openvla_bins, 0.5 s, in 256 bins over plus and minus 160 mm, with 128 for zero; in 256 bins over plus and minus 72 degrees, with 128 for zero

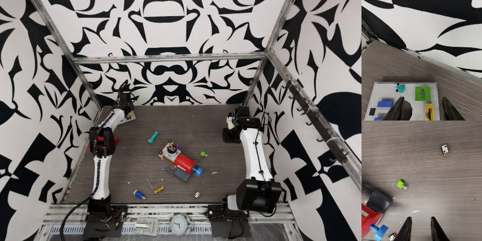R 241 96 819, -8 33 94, 100 6 6, 23. L -391 -101 1142, -31 -16 94, 91 -33 25, 47. Camera 921, -2 -62 -78

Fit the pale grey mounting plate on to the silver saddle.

128 128 128 128 128 128 63 124 131 143 128 128 128 136
